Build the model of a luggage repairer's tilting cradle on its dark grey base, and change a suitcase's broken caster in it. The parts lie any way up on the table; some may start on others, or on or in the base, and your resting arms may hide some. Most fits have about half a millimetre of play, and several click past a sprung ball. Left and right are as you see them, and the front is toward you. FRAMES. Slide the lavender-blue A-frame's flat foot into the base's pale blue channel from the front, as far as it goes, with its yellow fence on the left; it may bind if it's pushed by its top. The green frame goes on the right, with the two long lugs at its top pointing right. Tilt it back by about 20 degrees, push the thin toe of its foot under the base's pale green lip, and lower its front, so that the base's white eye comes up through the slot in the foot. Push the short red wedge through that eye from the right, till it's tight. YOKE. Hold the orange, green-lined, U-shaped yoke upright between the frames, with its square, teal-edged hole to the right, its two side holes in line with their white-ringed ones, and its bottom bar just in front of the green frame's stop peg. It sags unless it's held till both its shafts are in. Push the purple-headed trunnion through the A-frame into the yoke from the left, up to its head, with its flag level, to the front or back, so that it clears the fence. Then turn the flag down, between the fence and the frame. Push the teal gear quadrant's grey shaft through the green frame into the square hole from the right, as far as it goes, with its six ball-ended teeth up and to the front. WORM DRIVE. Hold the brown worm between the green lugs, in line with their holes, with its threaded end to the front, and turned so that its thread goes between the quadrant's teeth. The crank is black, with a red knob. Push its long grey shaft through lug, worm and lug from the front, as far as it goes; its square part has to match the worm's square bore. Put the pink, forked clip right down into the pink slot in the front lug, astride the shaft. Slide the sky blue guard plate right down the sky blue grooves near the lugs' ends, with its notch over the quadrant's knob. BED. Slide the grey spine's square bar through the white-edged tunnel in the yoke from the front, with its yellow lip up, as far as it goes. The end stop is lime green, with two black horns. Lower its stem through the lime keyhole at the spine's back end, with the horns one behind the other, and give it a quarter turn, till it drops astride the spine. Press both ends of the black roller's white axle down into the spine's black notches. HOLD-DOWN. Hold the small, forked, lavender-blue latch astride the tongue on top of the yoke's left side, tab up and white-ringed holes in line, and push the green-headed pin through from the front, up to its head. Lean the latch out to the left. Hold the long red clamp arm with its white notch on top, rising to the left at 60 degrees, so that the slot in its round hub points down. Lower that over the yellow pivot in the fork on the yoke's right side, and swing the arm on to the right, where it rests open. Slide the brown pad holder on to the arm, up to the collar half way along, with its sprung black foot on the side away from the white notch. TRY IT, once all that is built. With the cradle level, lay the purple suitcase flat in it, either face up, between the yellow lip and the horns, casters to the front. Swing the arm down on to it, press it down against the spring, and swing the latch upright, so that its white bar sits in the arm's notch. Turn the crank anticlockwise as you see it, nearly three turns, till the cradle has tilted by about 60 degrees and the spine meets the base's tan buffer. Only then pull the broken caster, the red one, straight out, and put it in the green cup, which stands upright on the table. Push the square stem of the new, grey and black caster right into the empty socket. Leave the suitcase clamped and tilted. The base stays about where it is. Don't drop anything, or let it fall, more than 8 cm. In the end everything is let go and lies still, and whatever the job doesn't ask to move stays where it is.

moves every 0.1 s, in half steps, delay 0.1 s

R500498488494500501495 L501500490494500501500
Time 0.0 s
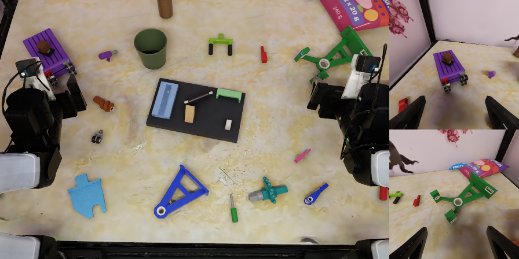C566 R585658347508540591599509488092 L421660349477532592597501524092

R501496476488500500495 L499498478488500500500
R499472462486500500488 L499476462484500500486
R498452452486500500490 L498450452486500500486
R489438449480500503483 L514438452479502497480
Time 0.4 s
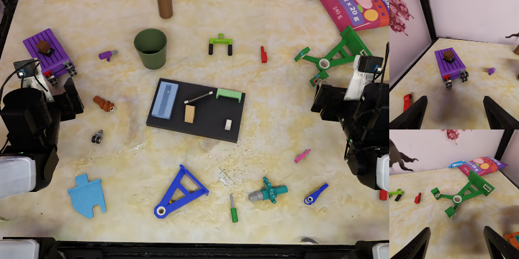C566 R585655344508543590599509487081 L421658346477535591597502524083

R479434450472500504487 L529438456471504494487
R460436459462498505481 L552444467460508489481
R449448460452498504487 L571454471450512486487
R446460444444498503481 L577466454442512487481
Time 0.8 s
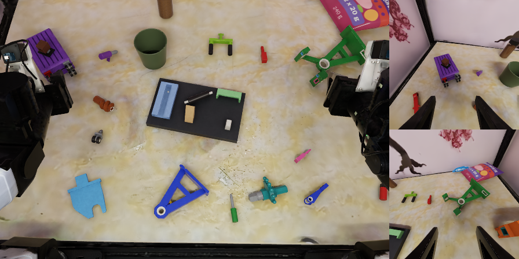C566 R581639339504548587599510490057 L427643342482542589598501519058

R452464426439498500488 L574468434438512488488
R461460404441500495482 L565466407436510492482
R470452389443500493488 L556462388437508496488
R482446377448500491483 L544456371439508500483
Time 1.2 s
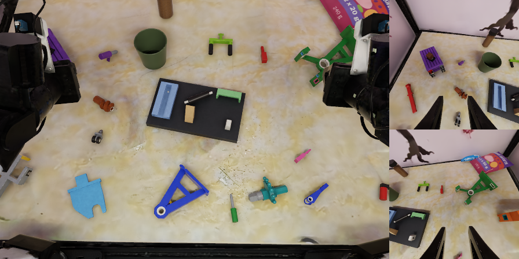C566 R570628333499566575599509493034 L441631336494561579600498509035

R493442370452500488489 L531454363442506501489
R504448374460500487487 L511460367450504504486
R509452382466500486492 L502464375456502506492
R517464399472502487492 L494474390463502507492
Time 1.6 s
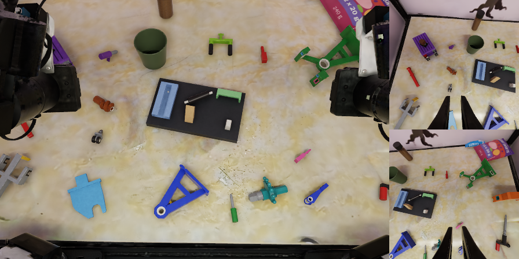C566 R566616318498578562600506496015 L449620320500576565600498502015

R519468415478502489500 L490472407471500506500
R518472437485502490500 L489476431480500505500
R512474454493500493500 L492478451486500504500
R510482470497500494500 L492486467492498503500
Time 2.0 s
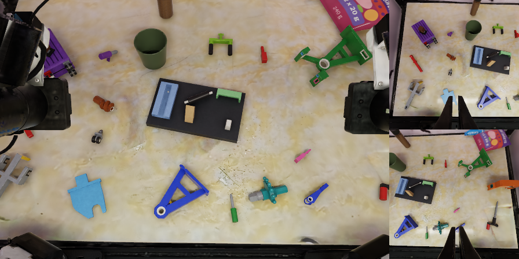C566 R566610308500584555600502497008 L450615309500583556600500499009

R510490483 L491492479
R509492489 L492496487
R507490493 L493494491
R507488495 L493494493
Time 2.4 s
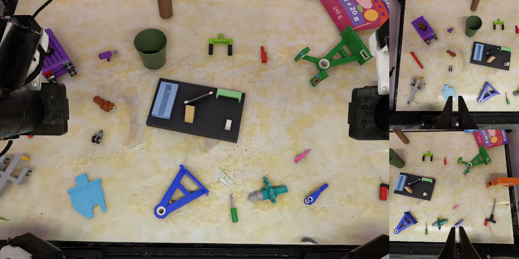C566 R566610306501585553600501497008 L450614306500584554600501499009

R505488495 L493492493
R503490496 L493492495
R504494498 L494492497
R504498498 L494496499
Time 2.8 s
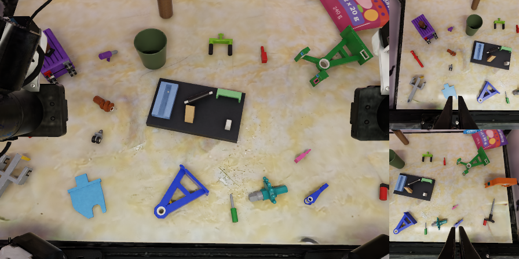C566 R567609305502584554600500497008 L450614305500585553600501500009

L496498499
hold
hold
hold
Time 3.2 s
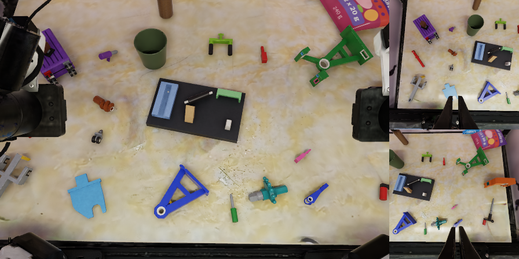C566 R567609305502584554600499497008 L449614305499585553600501500009

hold
hold
hold
hold
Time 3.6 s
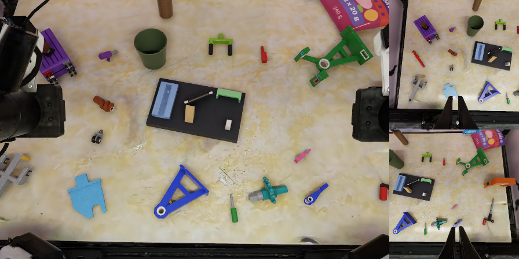C566 R567609305502584554600499497008 L449613305499584554600501501009

hold
R485500512495486495500 L516512502495520495500
R473502522493470489500 L533524504489540491500
R449508543486448482500 L549542508488566481500
R430516555481430476500 L562556510487584475500
R410528570477414475506 L566556514497598464500
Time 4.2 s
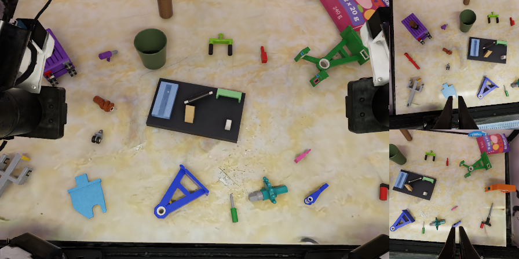C566 R564608310501585552599494508008 L451617305509587549599497486009

R397540576476402473506 L571544515510610454500
R390548573477396477507 L563526520532608448500
R388554571479394480500 L557510521547604442500
R390564567480396484506 L543492521565594441500
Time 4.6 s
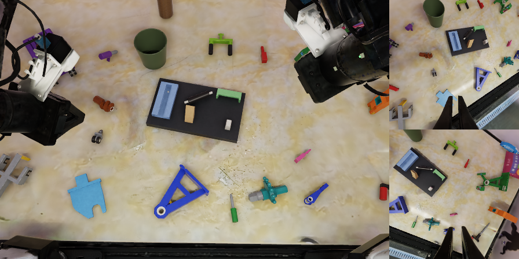C566 R549614324495592539585484549016 L455627307542583538584480450009

R391572562482396488500 L531476520577584440500
R392582554483398492506 L518468518582566445500
R394588550483398496500 L510462513580554449500
R397596544484402500505 L505462507573540458500
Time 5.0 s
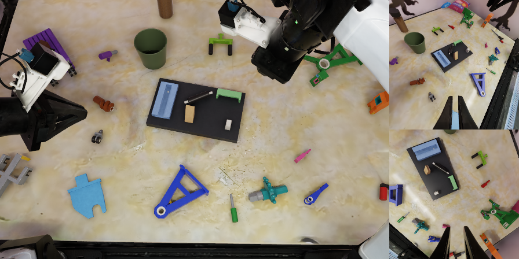C566 R533625336488596526553484584023 L455628311570559540560482422009

R398602539484402502500 L501462504564530464500
R403610531484406504505 L500472500549520470500
R406616524485406506500 L498478498535514473500
R417614511485416508505 L502484498523510479500
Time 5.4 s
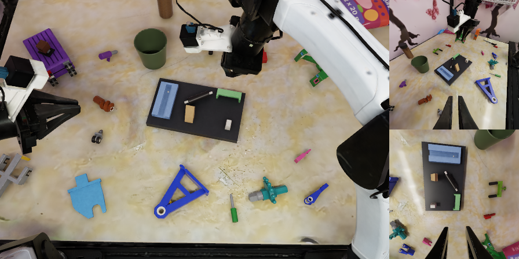C566 R519641345482597513512489599029 L454626313580539545550497413009

R426608503485424510500 L503486496516508482500
R441594494485436510500 L507488495510508485500
R446582491487444512500 L505488495506506485500
R460568485487458510500 L505490495504506485500
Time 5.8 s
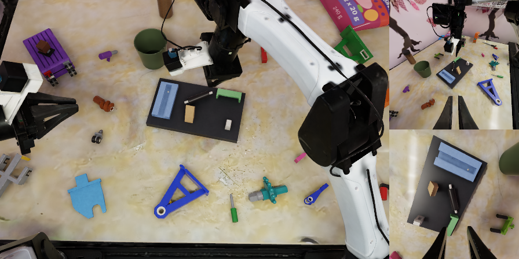C566 R509657348478598502479494598033 L453625313582534546548502412009

R466556484487468508500 L505490495504506485500
R474540483489480507500 L505492495502504488500
R479528480489486505500 L507494495501504490500
R487522475488490504500 L505494495499502494500
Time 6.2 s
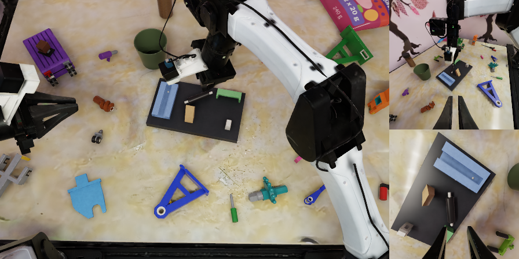C566 R506662349476597499468493594033 L454624313584530545547502412009

R489522475488492504500 L502496498
R489522475486492504500
R489522475486492504500
R491522477488494502500
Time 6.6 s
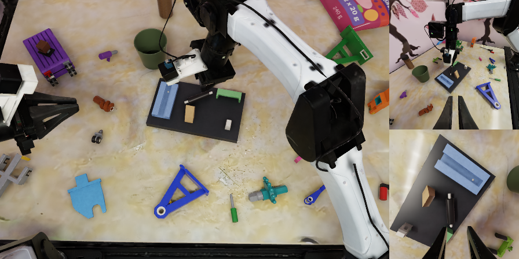C566 R505662349475597498466493594033 L454623312585528545546501411009

R495520480490496499500
R500516486492498499500
R503510492
R505506495
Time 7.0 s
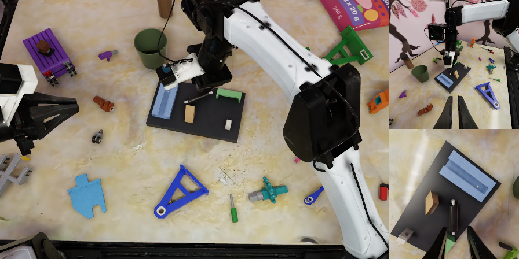C566 R503664347474596494463496593033 L454623312585528544546500411009

R506502499
R504500499
R504500501
R502500504
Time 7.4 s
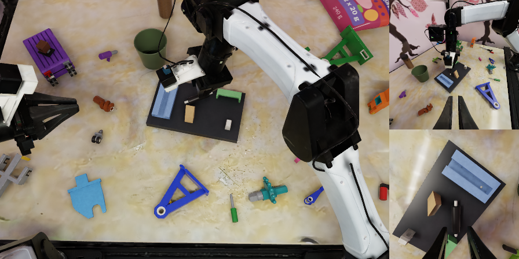C566 R504665346474596492463498593033 L454623312585528544546500411009

R502498504
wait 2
R503504506
R505510509504502499500
R505516507
R505518505
R497508508506500501500
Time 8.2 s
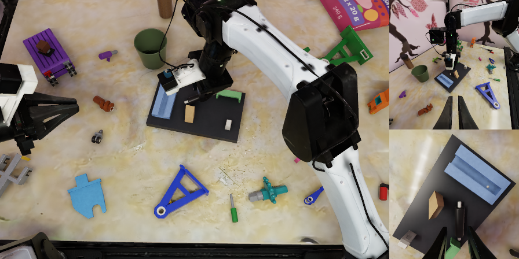C566 R505668344476597490463501593033 L454623312585528544546500411009

R491500511508500503500
R491498511508500503500
R493502509508500503500
R493504509508502503500
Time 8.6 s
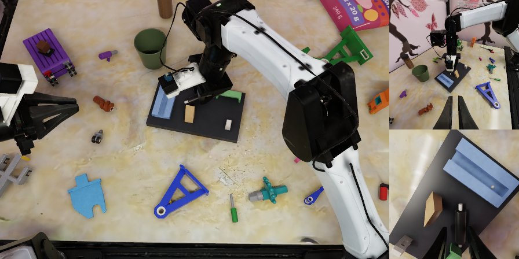C566 R505671345476597490463501593033 L454623312585528545546500411009

R491502509508502503500
R491496511508502503500
R489492509508500503500
R489492509508500503500
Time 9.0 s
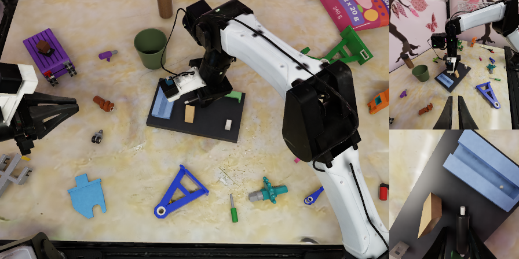C566 R505674344477597489463502593033 L454623312585528545546500411009

R489492509508500503500
R489492509508500503500
R489492509508500503500
R491492507508500503500
R493492507506500501500
R497492504
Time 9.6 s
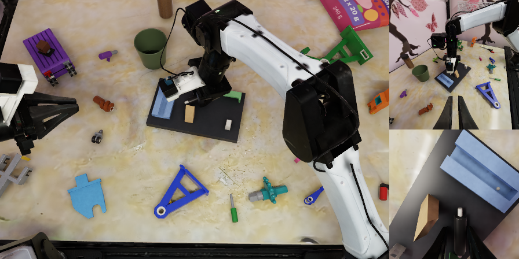C566 R504674345475596491463500593033 L454623312585528545546500411009

R496492502
R502492502
R504492501
R504492501
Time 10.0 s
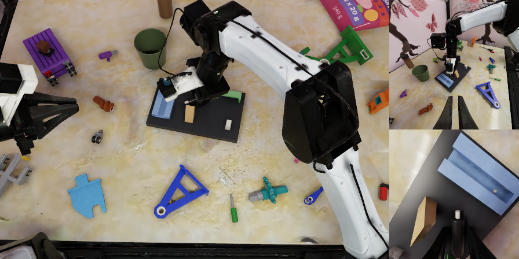C566 R503674345475597492463498593033 L454623312585528545546500411009

R504492499
R504492501
R502492502
R502492502
R500492502
R500492502
R500492502
R498492500
R498492500
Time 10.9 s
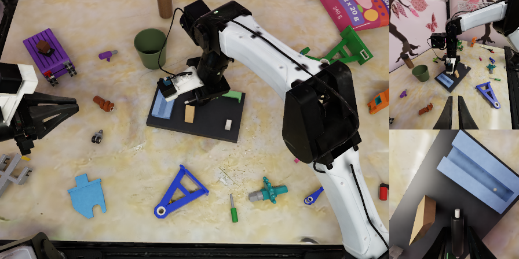C566 R504674345476597493463498593033 L454623312585528545546500411009

R498494500
R498494500
hold
hold
hold
